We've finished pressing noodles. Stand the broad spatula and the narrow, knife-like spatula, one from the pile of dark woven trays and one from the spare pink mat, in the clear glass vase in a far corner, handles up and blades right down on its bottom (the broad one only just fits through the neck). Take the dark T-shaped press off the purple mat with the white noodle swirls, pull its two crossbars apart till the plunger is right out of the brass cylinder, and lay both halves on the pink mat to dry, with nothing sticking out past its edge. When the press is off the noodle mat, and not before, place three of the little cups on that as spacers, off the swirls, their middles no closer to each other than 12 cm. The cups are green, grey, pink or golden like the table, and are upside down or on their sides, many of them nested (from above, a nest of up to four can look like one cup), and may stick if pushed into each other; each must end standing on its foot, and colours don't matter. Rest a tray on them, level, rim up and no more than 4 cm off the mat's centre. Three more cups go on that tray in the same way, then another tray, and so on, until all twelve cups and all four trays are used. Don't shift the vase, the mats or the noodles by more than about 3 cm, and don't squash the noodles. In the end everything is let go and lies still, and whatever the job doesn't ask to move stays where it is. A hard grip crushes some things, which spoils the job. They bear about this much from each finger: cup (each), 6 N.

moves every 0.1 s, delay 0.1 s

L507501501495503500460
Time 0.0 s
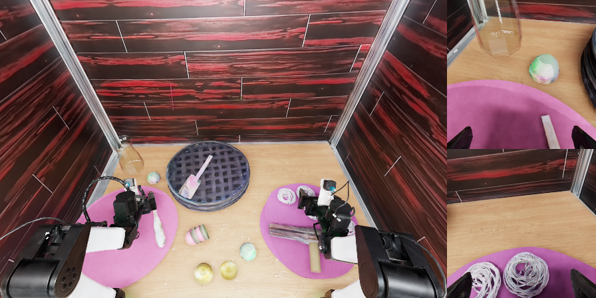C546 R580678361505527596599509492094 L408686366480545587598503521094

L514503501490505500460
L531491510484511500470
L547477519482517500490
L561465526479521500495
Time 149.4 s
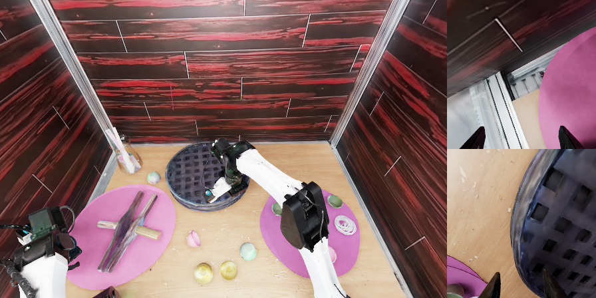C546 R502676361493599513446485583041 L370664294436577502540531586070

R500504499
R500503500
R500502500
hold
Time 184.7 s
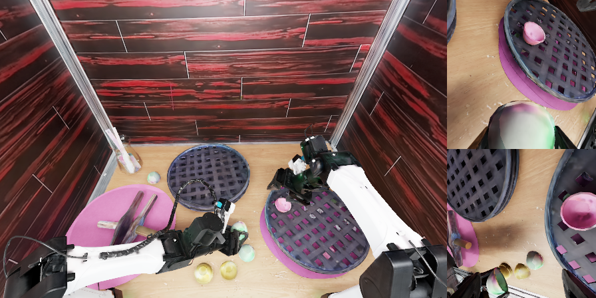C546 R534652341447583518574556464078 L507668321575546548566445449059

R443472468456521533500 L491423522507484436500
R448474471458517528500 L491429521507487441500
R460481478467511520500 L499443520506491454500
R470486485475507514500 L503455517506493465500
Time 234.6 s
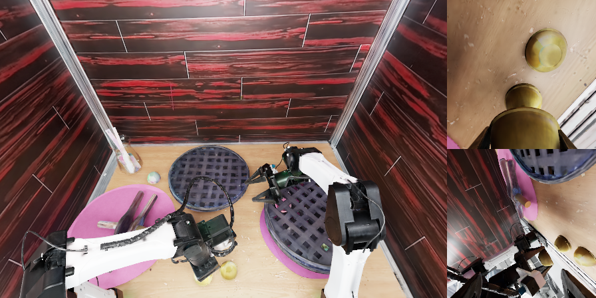C546 R517658349408536487538586466076 L481680302518598510556498417059

L542467567531474450500
L544461569532474445500
L546453571533474441500
L544446570532475438500
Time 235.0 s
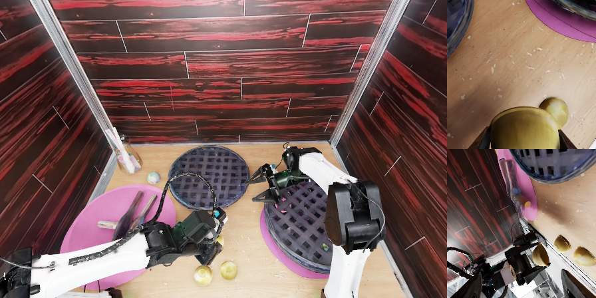C546 R517658349408536487538586466076 L490675318551575541572488431059

L541439570533476434500
L537446568530478436500
L533455566528480438500
L530463562525483446500
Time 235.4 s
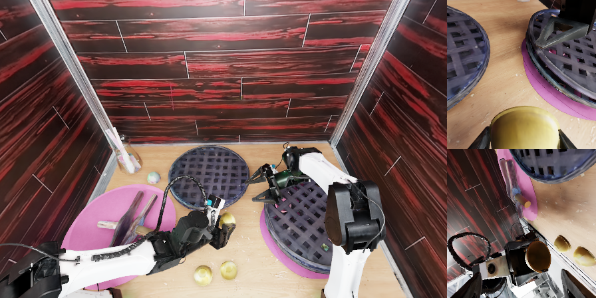C546 R517658349408536487538586466076 L499670331566545560574471439059

L528465558523485452500
L520464547519489461500
L514459536517492470500
L506453521514495477500
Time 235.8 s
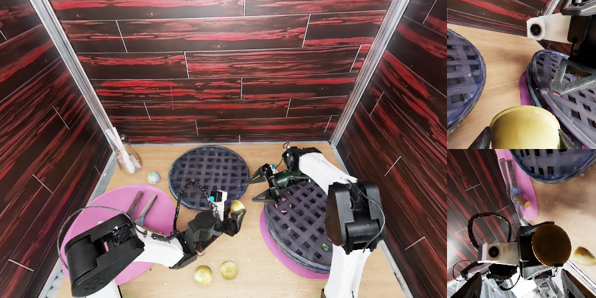C546 R517658349408536487538586466076 L509672346568517572570455444059

L501459511512496484500
L497476506507497490500
L496487505505497494500
L496491504504498495500
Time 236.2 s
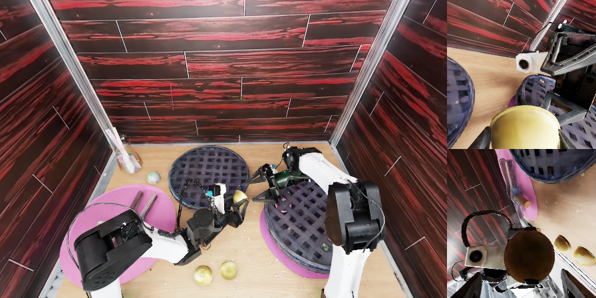C546 R517658349408536487538586466076 L510664347568505573566451442059

L496491504504498496500
L497493503503498496500
L497496502502499498500
L498499501
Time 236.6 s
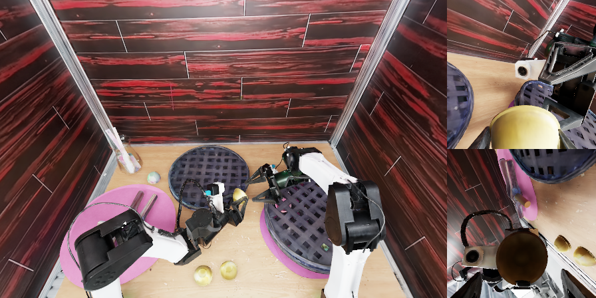C546 R517658349408536487538586466076 L510661348567500574565450442059

hold
L499502500
L500504499
L500504499
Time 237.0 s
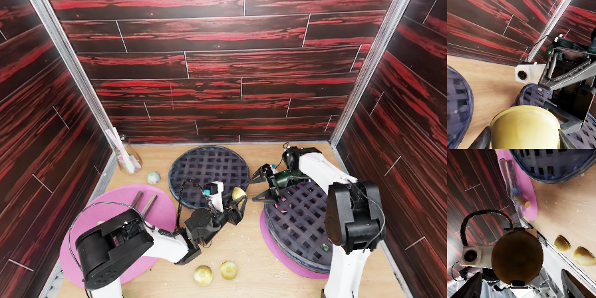C546 R517658349408536487538586466076 L509661349566499575564450442059

L500503499
L500503499
L500503499
L500503499
L500503499
L500502499
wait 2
R496500502499501500500
R492501503499502500500
R484503503
R477502503
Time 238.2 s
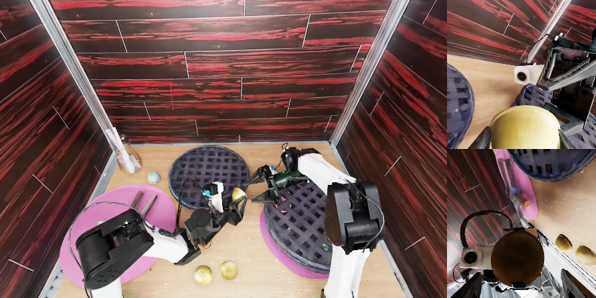C546 R515660348408536486539584462076 L509661349566499575565450442059

R475501502504501501500
R476500503506501502500
R483500504506501502500
R488499506506501502500
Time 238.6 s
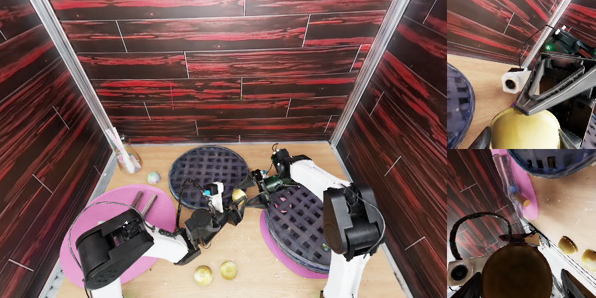C546 R507662346408536484539584462076 L509661349566500575565450442059

R494497508506501501500
R497495507505501501500
R499494506505501501500
R499494506505501501500
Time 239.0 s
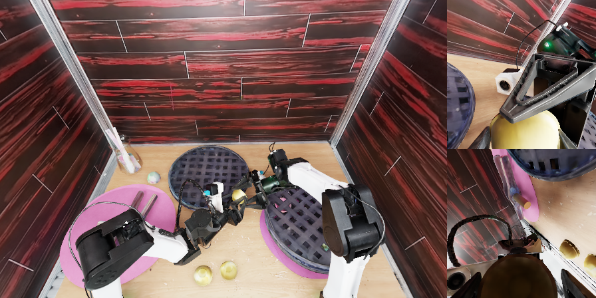C546 R506663347408536485539584462076 L509661349566500575565450442059

R499495505505500501500
R499495504505500501500
R500496503504500501481
R500496503504500501481
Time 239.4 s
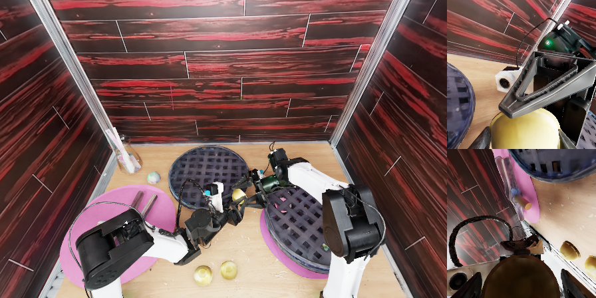C546 R506662347408536486538585464068 L509661349566500575565450442059

R500498502502500500490
R500498502
R500498502
R500498502
R500498502
R500498502
R500498502
R500498502
R500498502
R500498502
R499498501
R499498501
R499498501
R500498501
R500498501
hold
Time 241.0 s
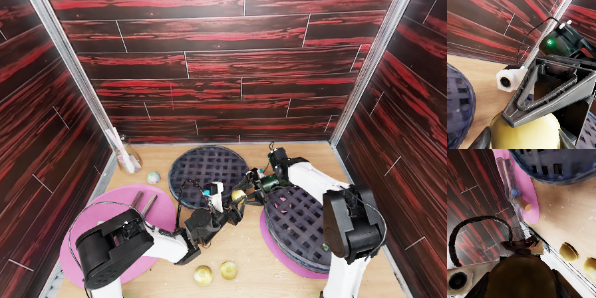C546 R506662348408537487539585465058 L509661349566499575565450442059

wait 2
R499499500501500501506
R499499500500500501506
R500499500500500501496
R500499499499500501493
hold
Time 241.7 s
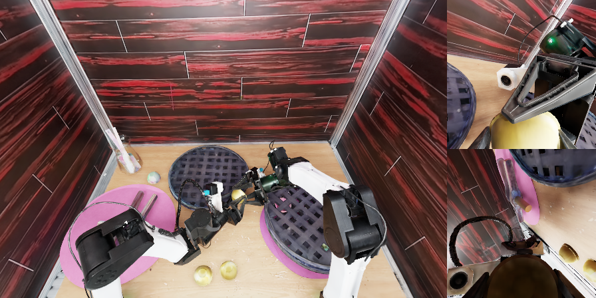C546 R505662348408537487539586466058 L508661349566499575565450443059

hold
hold
hold
L500501500500500500517
L500501500500500500517
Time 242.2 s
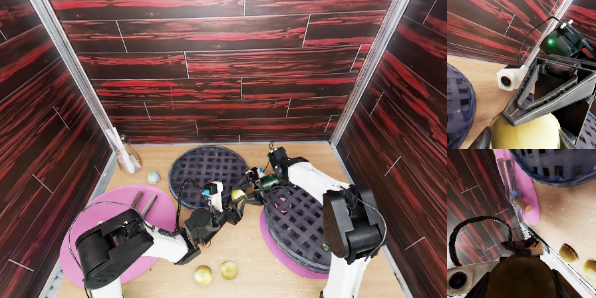C546 R505661348408536487538586467058 L509662349566500575565451443066

R501501498 L499498500501500499510
R503505498 L498495500
R508507503500499497500 L494496494502499499500
R512509508503499495500 L490496489501499499500
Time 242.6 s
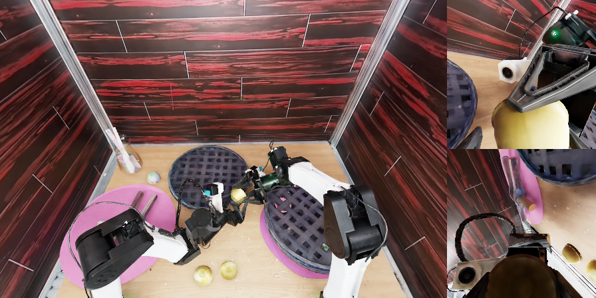C546 R505660348407535487537587468058 L508664348567503575566451443075

R524512514513499490500 L483504478498501509500
R533522517520500483500 L479506470495504517500
R544528514531501474500 L473512459489508531500
R549525511541501468500 L469524451483512543500
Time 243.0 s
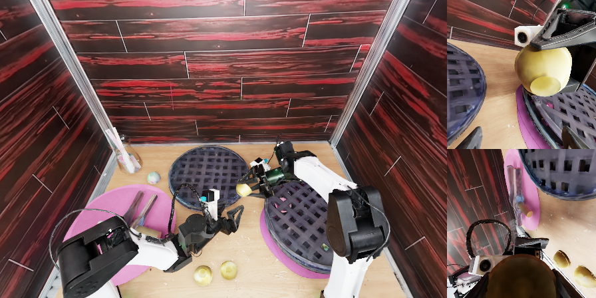C546 R513659353410543495544589485058 L502665340568516572570457443075

R554517506548500464500 L466536444478517553500
R556513507551499461500 L462547440474519559500
R558515511550500458500 L459548439472522561500
R560519514548501456500 L454544435470524561500
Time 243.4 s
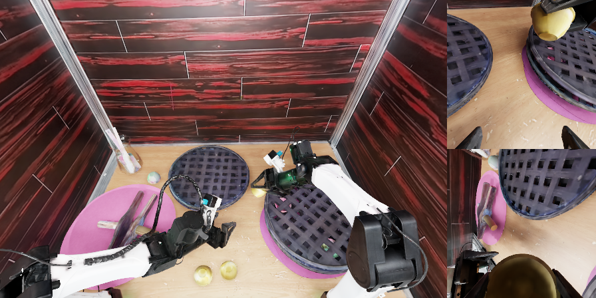C546 R524658352424563519565573521058 L496668327564551557574477437075

R560520515544502456500 L451538434469526559500
R560516516542504456500 L449533434469526557500
R551517515535504463500 L453532439470525552500
R542520513528505469500 L455527443472523547500
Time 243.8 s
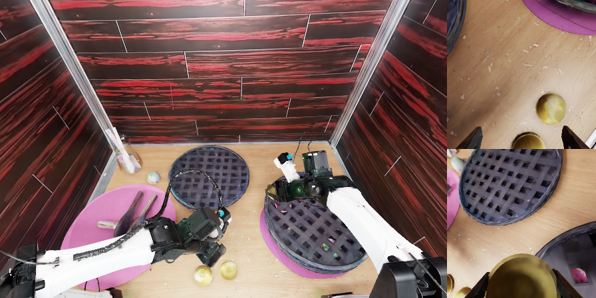C546 R540661351452571552586524546058 L486678309531593521561497421075

R531528513518505478500 L464516458479517535500
R523533512511505484500 L474507470485512525500
R517532511506505489500 L483501484492506515500
R514529509504505492500 L490498492496503508500
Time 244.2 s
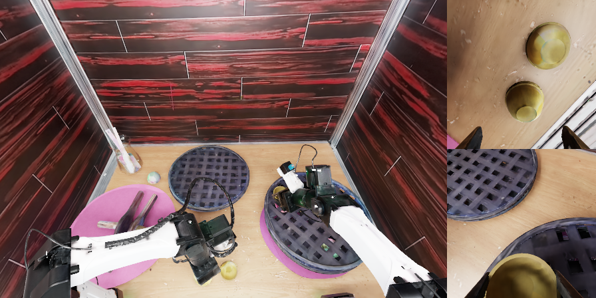C546 R545668351463570561588506547058 L478683298504600501549499413075

R511526508502504493500 L494497497498502504500
R510525506500504494500 L497497499499501503500
R510523505499504495500 L498497500
R510522503498504495500 L499497501
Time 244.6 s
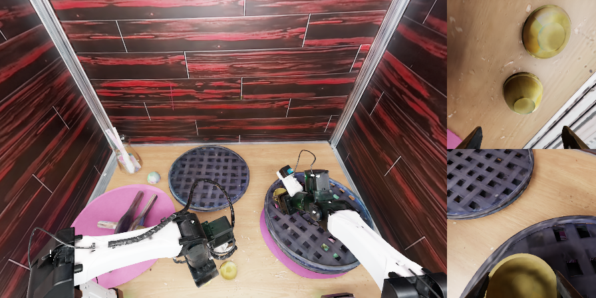C546 R545671352464568563588503547058 L477683298501600499548498412075

R510519503498504495500 L499498501
R510518503498504495500
R510518502498504495500
R510518502497504495500
